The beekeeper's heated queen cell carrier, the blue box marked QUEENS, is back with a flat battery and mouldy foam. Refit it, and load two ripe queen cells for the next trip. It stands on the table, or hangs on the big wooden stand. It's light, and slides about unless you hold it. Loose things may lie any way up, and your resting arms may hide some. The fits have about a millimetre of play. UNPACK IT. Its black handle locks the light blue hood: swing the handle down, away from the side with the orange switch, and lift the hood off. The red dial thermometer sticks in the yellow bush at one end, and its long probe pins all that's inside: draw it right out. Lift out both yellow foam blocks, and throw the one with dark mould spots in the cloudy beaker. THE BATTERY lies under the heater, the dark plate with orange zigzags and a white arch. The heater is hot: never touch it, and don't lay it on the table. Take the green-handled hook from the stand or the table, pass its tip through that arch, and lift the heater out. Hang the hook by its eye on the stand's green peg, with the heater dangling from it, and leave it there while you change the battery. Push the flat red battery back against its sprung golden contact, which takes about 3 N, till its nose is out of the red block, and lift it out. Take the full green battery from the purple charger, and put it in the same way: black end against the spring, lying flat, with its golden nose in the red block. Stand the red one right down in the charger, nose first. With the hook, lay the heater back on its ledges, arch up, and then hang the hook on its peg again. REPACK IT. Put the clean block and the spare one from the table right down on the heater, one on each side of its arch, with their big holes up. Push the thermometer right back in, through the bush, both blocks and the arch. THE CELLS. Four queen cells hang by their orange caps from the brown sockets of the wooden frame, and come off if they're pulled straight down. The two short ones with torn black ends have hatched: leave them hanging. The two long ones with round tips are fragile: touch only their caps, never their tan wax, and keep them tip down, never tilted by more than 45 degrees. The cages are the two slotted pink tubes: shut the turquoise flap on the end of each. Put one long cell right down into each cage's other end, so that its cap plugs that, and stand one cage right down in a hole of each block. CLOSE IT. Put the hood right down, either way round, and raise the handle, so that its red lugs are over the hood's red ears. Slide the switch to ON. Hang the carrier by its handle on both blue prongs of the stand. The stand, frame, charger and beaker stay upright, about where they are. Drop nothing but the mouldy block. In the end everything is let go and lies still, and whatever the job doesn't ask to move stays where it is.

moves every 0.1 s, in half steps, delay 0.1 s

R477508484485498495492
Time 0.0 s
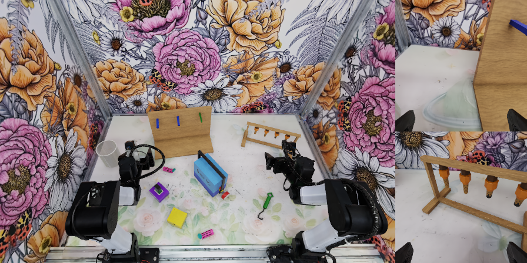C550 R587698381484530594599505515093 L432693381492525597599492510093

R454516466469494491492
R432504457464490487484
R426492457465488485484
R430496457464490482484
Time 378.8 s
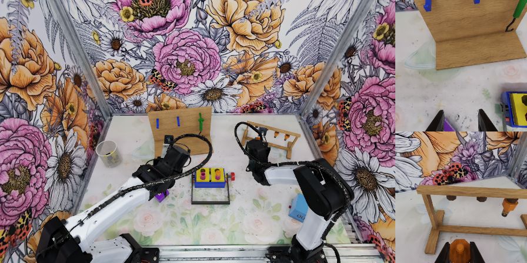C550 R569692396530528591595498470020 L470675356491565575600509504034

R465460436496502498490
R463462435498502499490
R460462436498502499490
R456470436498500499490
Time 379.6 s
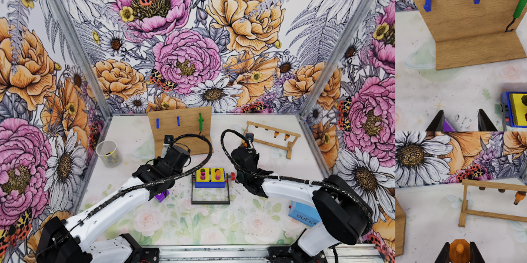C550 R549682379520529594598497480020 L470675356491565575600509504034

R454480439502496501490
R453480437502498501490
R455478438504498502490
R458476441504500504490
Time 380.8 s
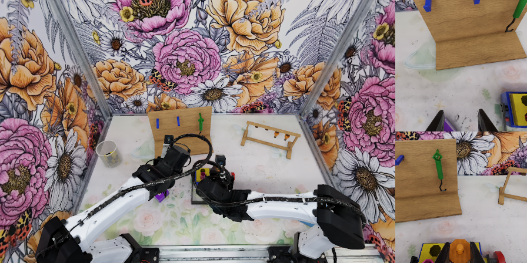C550 R516679352502529596600500498020 L470675356491565575600509504034

R465496458504502500490
R475496465
R486498473505506498490
R493506479504506496490
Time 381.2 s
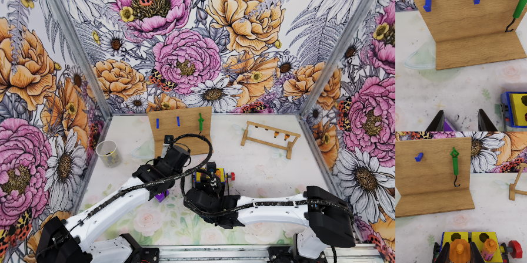C550 R507678346498528596600503501020 L470675356491565575600509504034

R500512482504504493490
R503514486504504493490
R503512486504504493490
R502508487505504494490
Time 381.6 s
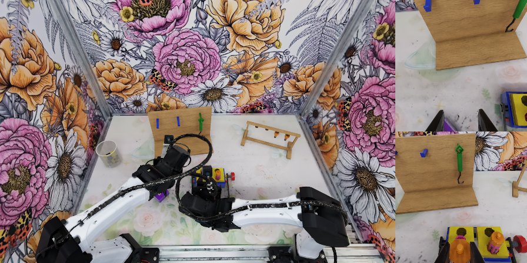C550 R505681344498529596600502502020 L470675356491565575600509504034

R502508487505504494490
R502508487505504494490
R503504490504504496490
R506498492504504496490
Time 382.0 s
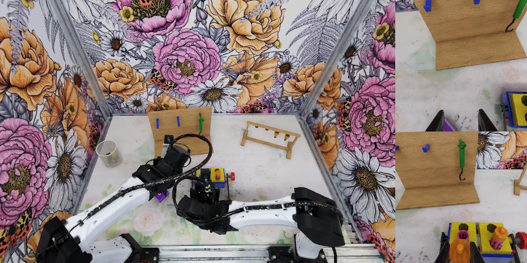C550 R503683343497529596600501502020 L470675356491565575600509504034

R510496494504504496490
R510496494504504496490
R510496494504504496490
R510496494504504496490
R509496495504504496490
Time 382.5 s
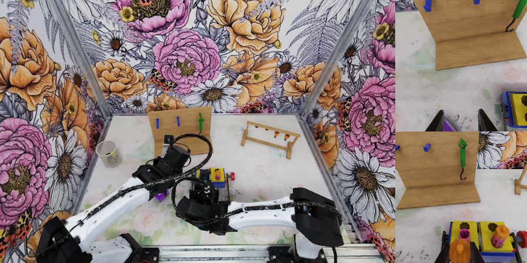C550 R503683342498529596600501502020 L470675356491565575600509504034

R510496498504504496490
R506498501
hold
hold
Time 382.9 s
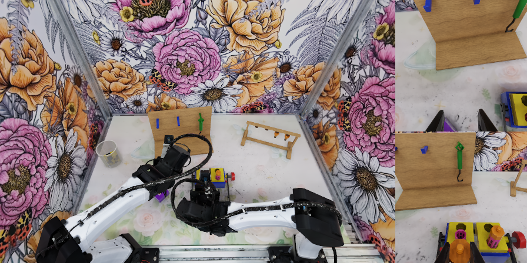C550 R504683342500527596600499500020 L470675356491565575600509504034

hold
hold
R493498523499496502490
R487496545
R488498561
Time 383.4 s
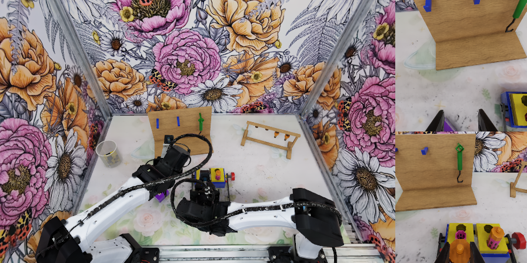C550 R504682343500526597600499500020 L470675356491565575600509504034

R493504568
R493512559499496502490
R493518550498496504490
R494534530497494501490
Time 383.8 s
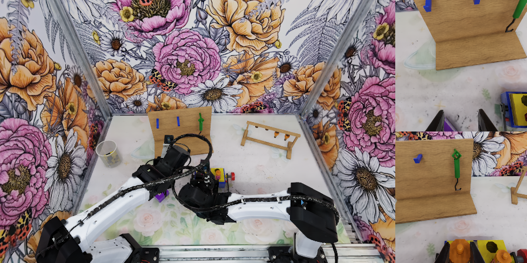C550 R504681353502525597600501498020 L470675356491565575600509504034

R497546514495492497490
R497540505495492497490
R496528503495492497490
R496514503496494500490
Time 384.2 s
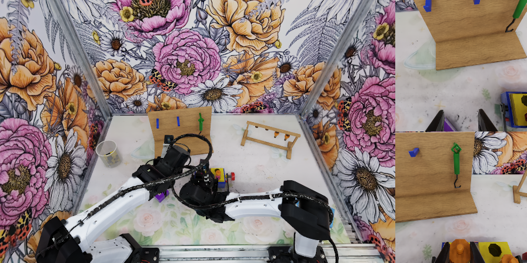C550 R504686355502526597600499498020 L470675356491565575600509504034

R498510504497494501490
R498512504
R498512504497494501490
R498514504
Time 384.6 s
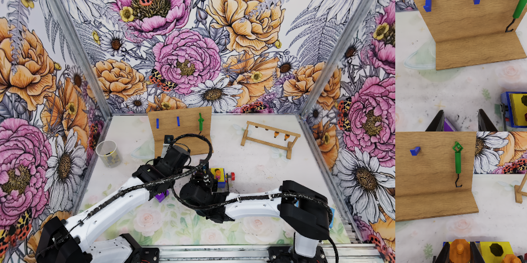C550 R504687355501526597600499499020 L470675356491565575600509504034

R498514504
R496516503
R497520501
R500524500499500502490
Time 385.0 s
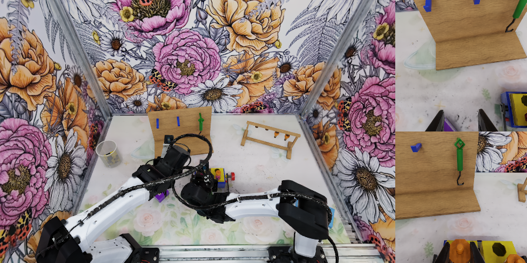C550 R504688355499527596600500501020 L470675356491565575600509504034

R500522500
R500522500
R499524502
R500526500
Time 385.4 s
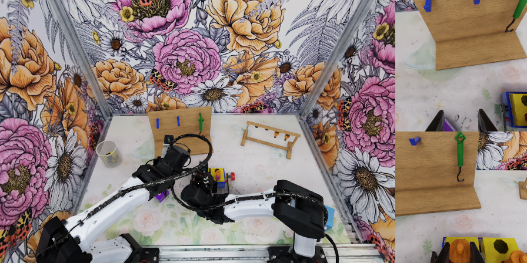C550 R504692355499527596600499501020 L470675356491565575600509504034

R502526501
R502518501
R500516500
R500516500
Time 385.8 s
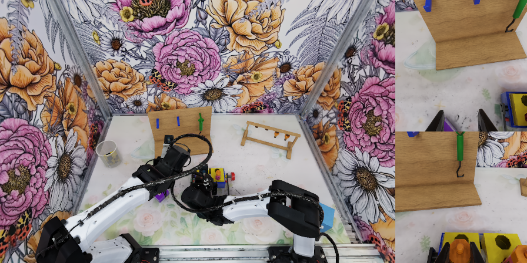C550 R504695355499527596600499501020 L470675356491565575600509504034

R502520501500502500490
R504518500
R503512499
R503504499
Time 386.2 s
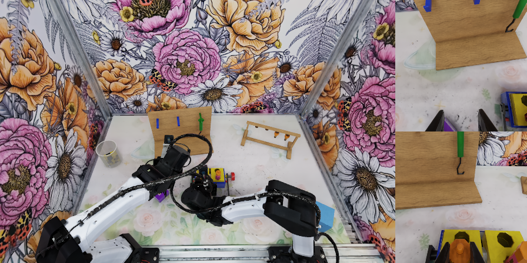C550 R504697355500527596600498501020 L470675356491565575600509504034

hold
R503504499
R503504499
R503502499
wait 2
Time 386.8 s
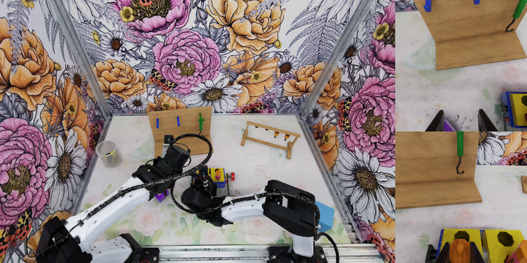C550 R504698355500527596600499501020 L470675356491565575600509504034

hold
R502500501500500500517
R502500501500500500517
R502500501500500500513
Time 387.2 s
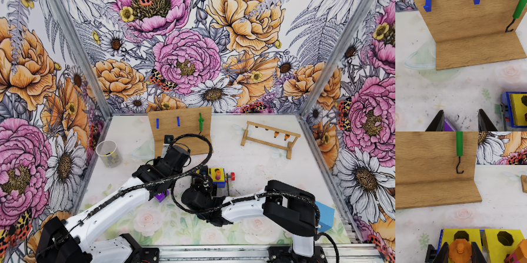C550 R504698355500527596600499500029 L470675356491565575600509504034

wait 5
R503498484499500497500
R507496468500502496500
R509494469
R507488463
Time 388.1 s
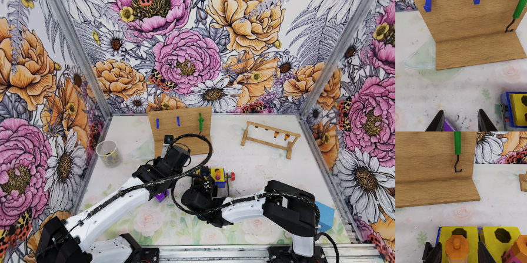C550 R505699354501528596600498500035 L470675356491565575600509504034

R508480466
R507474468
R501464462501500503500
R495458460502498505500
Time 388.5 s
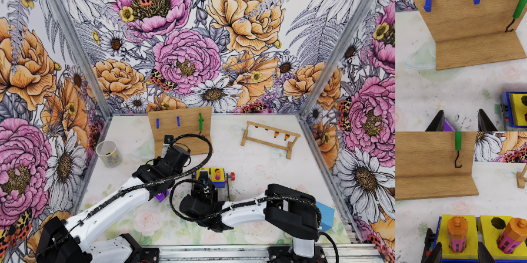C550 R505699349501528596600496500035 L470675356491565575600509504034

R495462469502498505500
R495464482504500506500
R496470494504502506500
R497472496502502505500
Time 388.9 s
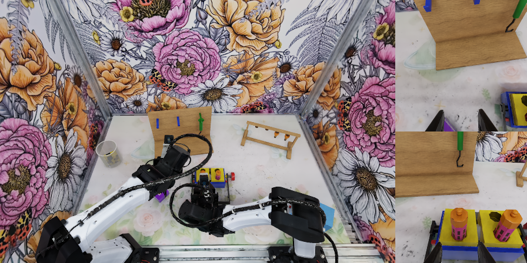C550 R505698345500528596600497501035 L470675356491565575600509504034

R496472496
R495470497
R493472496504500506500
R496480496
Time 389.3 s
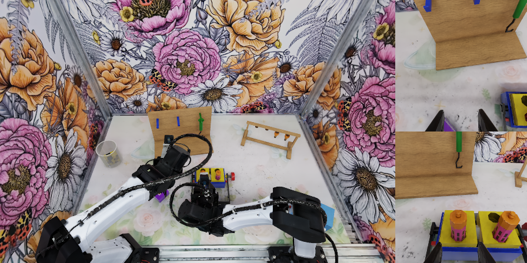C550 R505696345500528596600498500035 L470675356491565575600509504034

R497492496
hold
hold
hold
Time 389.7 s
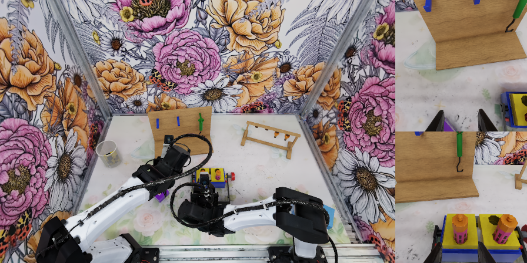C550 R504694345500527596600499501035 L470675356491565575600509504034

R522502495492490494540
R547504490487482487540
R573508483482476482539
R579512479478472480518
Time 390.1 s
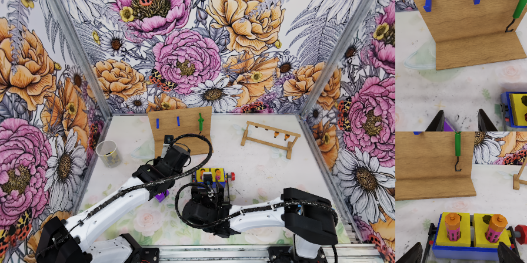C550 R509693343497529596600497504079 L470675356491565575600509504034

R579520481478472478510
R552524485482478482500
R552528481481476480500
R561534476478472476500
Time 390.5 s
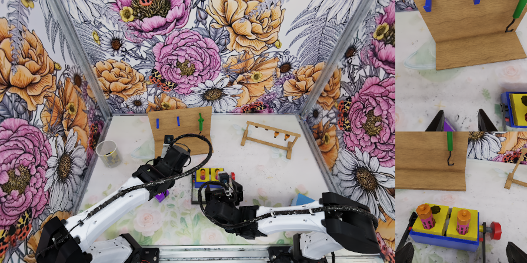C550 R521690340489535593599494514092 L470675356491565575600509504034

R582536474476470472500
R560530478479476479500
R554532476478470478500
R561538472472464475500
